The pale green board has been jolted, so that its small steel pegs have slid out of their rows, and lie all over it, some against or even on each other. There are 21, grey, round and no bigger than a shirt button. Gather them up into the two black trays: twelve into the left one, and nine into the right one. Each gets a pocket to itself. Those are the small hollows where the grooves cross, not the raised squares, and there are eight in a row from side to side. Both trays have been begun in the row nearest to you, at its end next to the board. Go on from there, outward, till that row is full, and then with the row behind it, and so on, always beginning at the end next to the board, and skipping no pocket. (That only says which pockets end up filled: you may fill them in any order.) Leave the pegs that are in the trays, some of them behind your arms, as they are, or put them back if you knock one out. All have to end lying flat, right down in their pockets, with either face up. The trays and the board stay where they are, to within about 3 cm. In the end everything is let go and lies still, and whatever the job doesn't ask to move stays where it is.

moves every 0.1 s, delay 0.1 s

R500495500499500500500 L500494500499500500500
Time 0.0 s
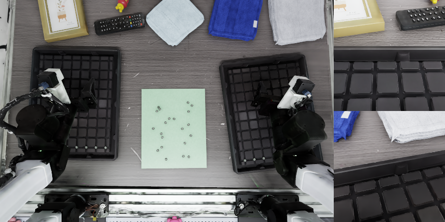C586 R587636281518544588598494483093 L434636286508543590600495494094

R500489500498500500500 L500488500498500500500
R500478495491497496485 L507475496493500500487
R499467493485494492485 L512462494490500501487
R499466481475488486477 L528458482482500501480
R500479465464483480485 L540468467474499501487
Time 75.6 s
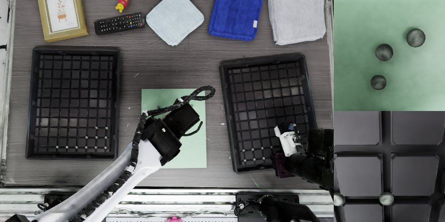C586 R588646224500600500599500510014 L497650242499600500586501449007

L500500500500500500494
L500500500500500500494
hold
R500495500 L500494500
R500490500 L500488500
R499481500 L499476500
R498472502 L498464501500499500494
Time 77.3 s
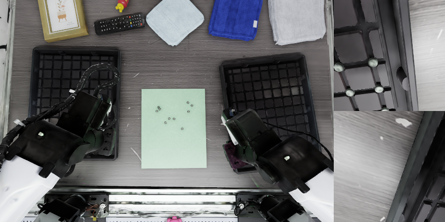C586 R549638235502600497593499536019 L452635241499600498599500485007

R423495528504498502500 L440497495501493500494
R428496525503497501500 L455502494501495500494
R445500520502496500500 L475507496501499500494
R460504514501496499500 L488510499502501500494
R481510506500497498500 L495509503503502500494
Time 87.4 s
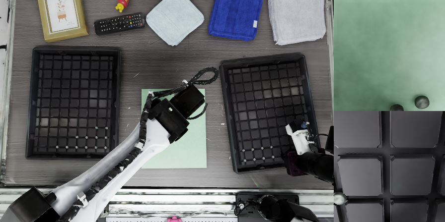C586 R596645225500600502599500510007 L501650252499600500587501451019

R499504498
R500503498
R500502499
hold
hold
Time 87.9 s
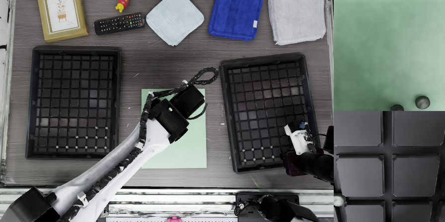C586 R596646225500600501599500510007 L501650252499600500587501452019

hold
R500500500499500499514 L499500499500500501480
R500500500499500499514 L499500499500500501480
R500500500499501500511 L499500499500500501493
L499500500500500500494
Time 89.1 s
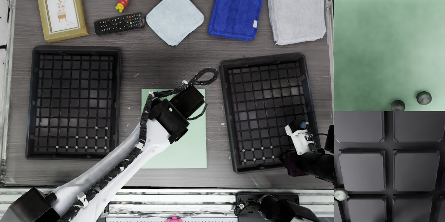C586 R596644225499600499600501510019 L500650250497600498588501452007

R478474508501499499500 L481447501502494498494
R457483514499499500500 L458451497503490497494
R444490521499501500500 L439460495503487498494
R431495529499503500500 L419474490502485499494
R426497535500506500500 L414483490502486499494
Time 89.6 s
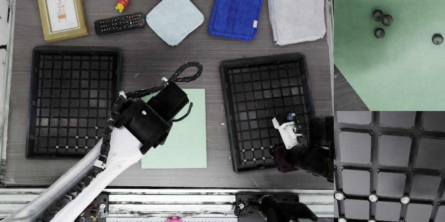C586 R580637231500600499598500520019 L486638248498600497592501461007

R423497541502508500500 L414487491503487498494
R421496545504509500500 L417488493504489498494
R420496545504509501500 L419488495505491498494
R420497544504508501500 L418490494505492498494
R425497541503506501500 L421491493505493499494
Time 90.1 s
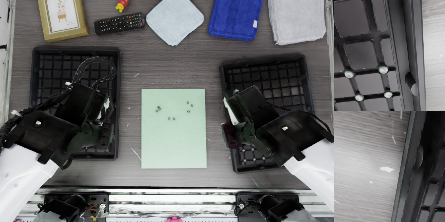C586 R547637247501600498598500522019 L450636243499600495599501484007

R430498536502505500500 L425492491504495499494
R447502526500504499500 L442496493504497500494
R462506518499503498500 L456500494503498500494
R483512507498502498500 L476505498503500501494
R495515503499502498500 L488508502504501500494
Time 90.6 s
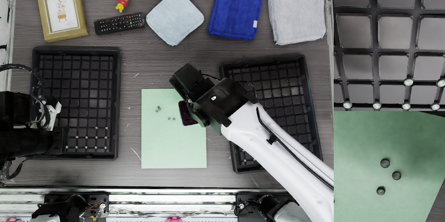C586 R522638261499600501598501520019 L424637239500600495600500501007

R500515500 L494508506505502501494
R500515501 L495507507505501501494
R500513501 L496503508505501501494
R500509501 L496500507504501500494
R500507501 L496497506504501500494
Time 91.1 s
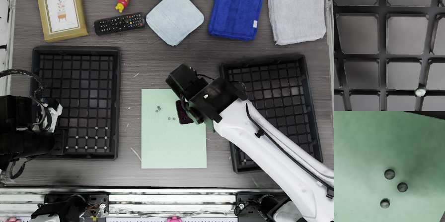C586 R521642261499600500598501519019 L423641238500600496600500500007

R501506500 L496497505503501500494
R501506500 L496496505503501500494
R501506500 L497496505503501500494
R501505500 L497496504
R501504500 L499496504
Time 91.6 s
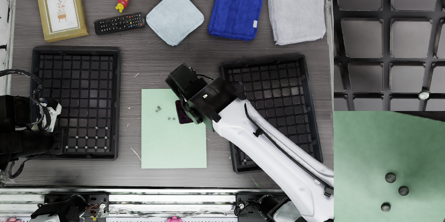C586 R521643261499600500598501519019 L422641239500600497600500499007

L499496504
L500496503
L500496503
L500497503
L500498503
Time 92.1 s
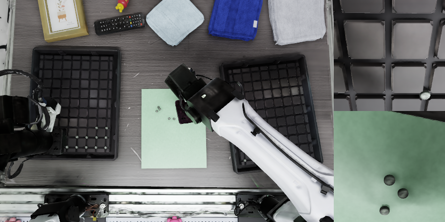C586 R521644261500600500598500519019 L422640239500600498600500498007

L500498502
L500499502
hold
hold
hold
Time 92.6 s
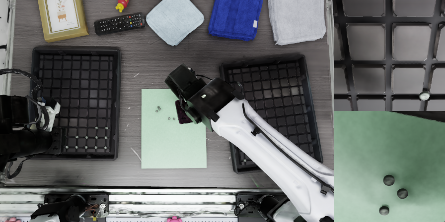C586 R521644261500600500598500519019 L422640240500600499600500498007

R500503500 L500504501
R499507500 L499507501
R498511501 L499511501
R497513501 L499515499
R497511502 L500518497
R497509502 L500519494496500500494
R497506502 L500517494496500500494
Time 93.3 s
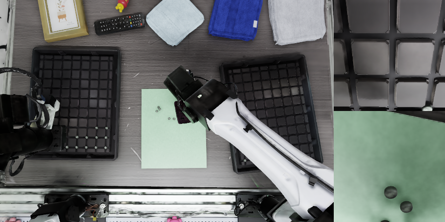C586 R521648261501600499598499519019 L421642242500600502600501499007

R498504502 L501514494497500500494
R498503501 L501513493497500500494
R499503501 L501513492496500500494
R499503500 L501512491496500500494
R500503500 L501512491496500500494
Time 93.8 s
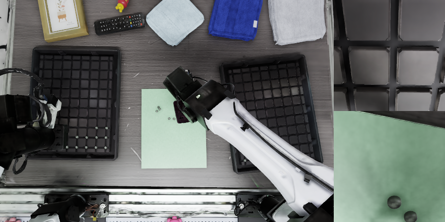C586 R520649261500600500598500519019 L421644243499600503600501499007

L501511491495500500494
L501510491495500499494
L501509491495500500494
L501509492496500500494
L501508492496500500494
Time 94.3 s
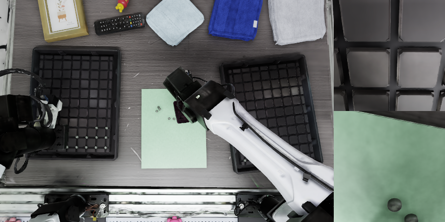C586 R520650261500600500598500519019 L421645242500600502600501499007

L501505494
L500502498
hold
hold
R500500500500500500480 L500500499500500500514
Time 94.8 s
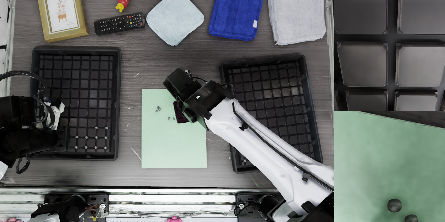C586 R520650261500600500598500519019 L421646241500600499600500499007

R500500500500500500480 L500500499500500500514
R500500500500500500494 L500500499500500500511
R500500500500500500494
R500500500500500500494
hold
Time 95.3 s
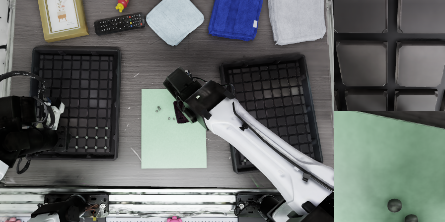C586 R520650261500600500598500519007 L421646240500600499600500499020

R500494500 L500495500
R500488500 L500490500
R501476500 L501482501
R502464499 L502473503
R510454497 L511470508502504500500
R519448494501501501494 L520472510502506500500
R540452485 L540481512501510500500
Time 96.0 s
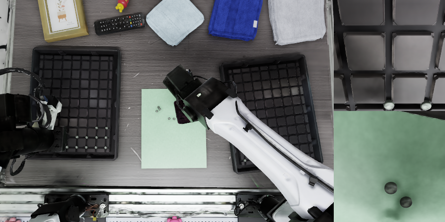C586 R521645260502600498598499519007 L423641241500600499600500497020

R556460479502502502494 L554488515500511500500
R573474470 L566493519500511500500
R577483469501501501494 L571496523500509500500
R575487470 L574497526500507500500
R573488473503498502494 L575496527501506500500
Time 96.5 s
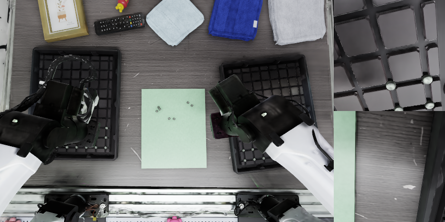C586 R546636249502600497599498512007 L447638247499600498597501474020

R572489475504497503494 L576495528501506499500
R572490474504496502494 L575496526501507499500
R573492472503495502494 L571496523500508500500
R573493469502493501494 L567497520500509500500
R569494469501492501494 L552501514499509500500
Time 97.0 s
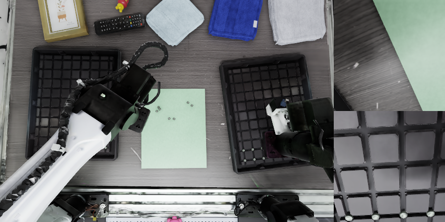C586 R578634237501600499600499504007 L479638257499600500591501459020

R564495469501490501494 L538505509499509501500
R548499475501489501494 L520510504498506501500
R535504480501489501494 L510514502498504501500
R517509489501488501494 L504513501499503500500
R508512497503490500494 L504512502
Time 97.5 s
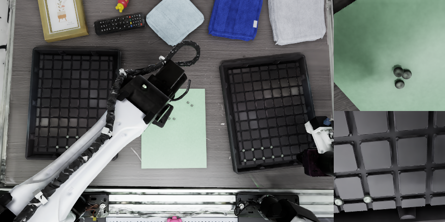C586 R601635225500600497600500502007 L491641260498600499588501452020

R502511502503492500494 L504510501
R501510504503495500494 L503508500
R501505505504497500494 L503506500
R501501505504498500494 L503505500
R500498504503498500494 L503505500
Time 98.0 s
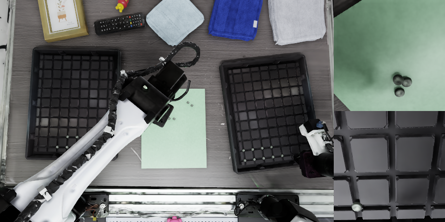C586 R602640224500600498600500508007 L491643261499600500587501451020

R500497504503498501494 L503505500
R500497503502498501494 L503504499
R500497502502498501494 L502502499
R500497502 L502500500
R500497502
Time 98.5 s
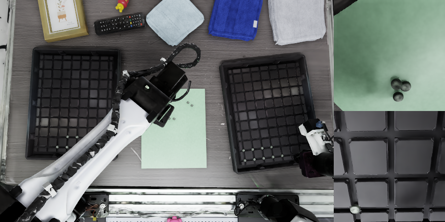C586 R603640225500600498600500510007 L491644261499600500587501450020

R499497502
R499497502
R499497502
R499497502
R499498502
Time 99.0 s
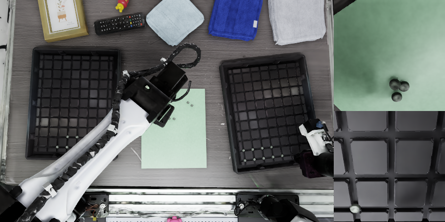C586 R603640225500600499599500510007 L492644261499600499587501450020

R500498501
hold
hold
hold
hold
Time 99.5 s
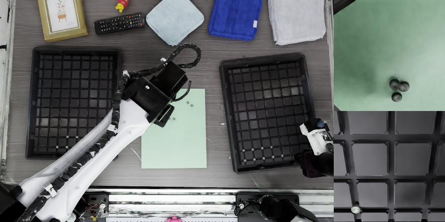C586 R603640225500600500599500510007 L492644261499600499587501450020

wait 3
R501504500 L501503500
R501508501 L502507499
R501512501 L503510499
R501516500 L503513498
R500518498 L502514496
R500518497 L501514495
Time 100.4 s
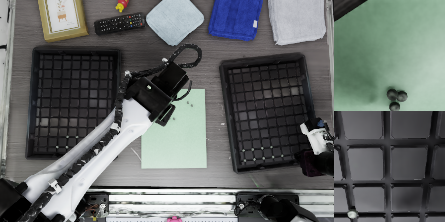C586 R603641226500600501600499510007 L493646261500600500586501450020

R500515498 L499512495
R500514498 L499509495
R499512498 L499508496
R499512497 L499507496
R499511497 L498507495
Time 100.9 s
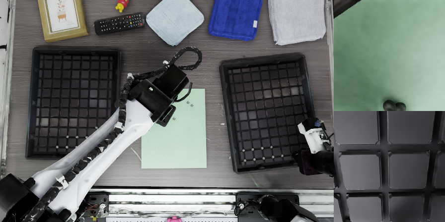C586 R604643226501600501600499510007 L493649261500600500586501449020

R498511496 L498507495
R498510496 L498506494
R498510495 L498505495
R498509495 L498505495
R497509495 L498504496
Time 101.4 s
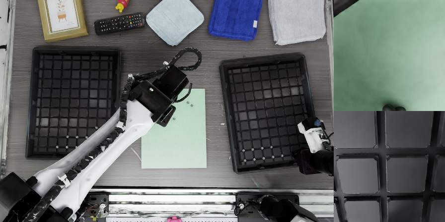C586 R604644226501600502600499510007 L493650261499600500586501449020

R498507496 L499502497
R499504498
hold
hold
hold
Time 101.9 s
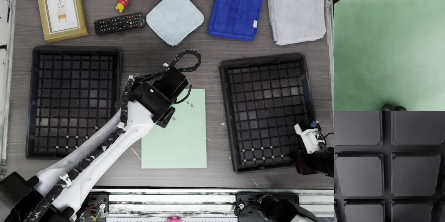C586 R603646225500600500599500510007 L493650260499600500587501450020

hold
R500500499500500500514 L500500500500500500480
R500500500500500500514 L500500500500500500480
R500500500500500500511 L499500500500500501493
L499500500500500501494
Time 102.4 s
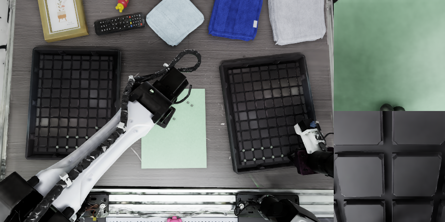C586 R603646225500600500599500510019 L493650260499600500587500450007

L499500500500500501494
hold
R500495500 L499494500
R500490500 L500488500
R499481500 L499476499
R499472502 L498464500
R490469508502497499500 L489456500501497499494
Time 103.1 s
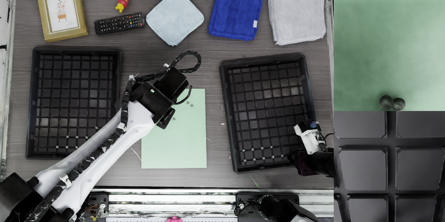C586 R603645225499600499599501510019 L492649259498600497587501450007

R481471511501495499500 L478450498502494498494
R461481516499493500500 L456454491503490498494
R449488522499494500500 L437462487503486498494
R437492528499495500500 L419476480501485499494
R433495533499498500500 L414485480502485499494
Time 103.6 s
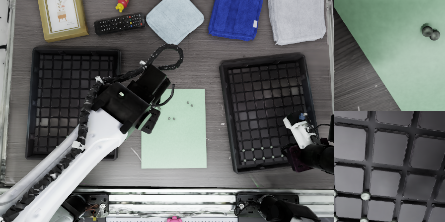C586 R590638232500600500596500526019 L479637255498600497591501459007

R431495537501500500500 L414489480502487499494
R430495540502501500500 L417490482504489498494
R429495543503501500500 L418490484505490498494
R427495544504500500500 L418491483505491499494
R427495543504498500500 L421492484505493500494
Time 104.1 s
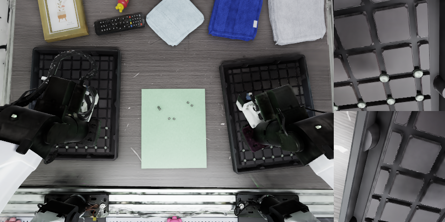C586 R561638246501600497592501539019 L442636245499600495599500483007

R427495542503497500500 L426493484504494500494
R432496539502496500500 L442497486503496500494
R437497534501496500500 L456501489503497501494
R453501523500495499500 L475506494503500501494
R465504515499495498500 L486509500504501501494
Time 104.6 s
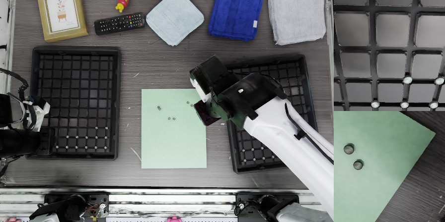C586 R531638264499600501587501549019 L417637238501600495600499501007

R483510506498497498500 L492508504504502501494
R492514503499498498500 L494507506504502501494
R498514501 L495503506504502501494
R499513501 L495500506504501501494
R499511501 L495498505503501501494
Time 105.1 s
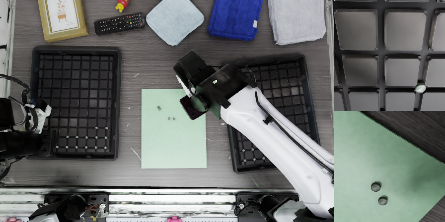C586 R524641266499600500585501552019 L415640238501600496600499499007

R499508501 L496497504503501501494
R498505501 L496497503
R499504501 L496497503
R499504500 L496497503
R499504500 L497497502
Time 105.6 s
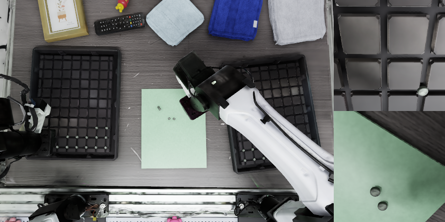C586 R524642267499600500585501552019 L415641238500600497600500499007

R499504500 L499497502
R499503500 L499497502
L500497502
L500498502
hold
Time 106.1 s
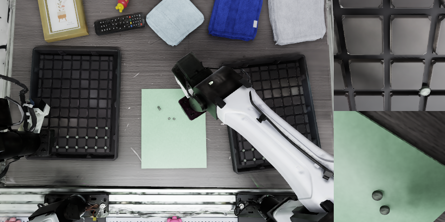C586 R524644266500600500585501553019 L414640238500600498600500498007

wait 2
R500503501 L499503501
R499507501 L499507502
R498511501 L499511501
R498514499 L499515499
R498513499 L499516497
R498511499 L499516497
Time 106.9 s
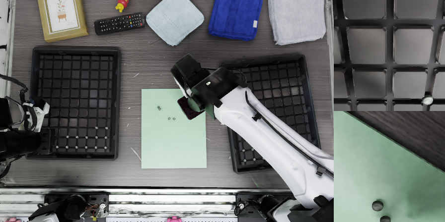C586 R523646267500600500585500553019 L414641240499600501600501498007

R498508500 L499514497
R500507500 L500513496
R501506499 L500512496
R501506499 L501511495497500499494
R502505499 L501510495497500499494
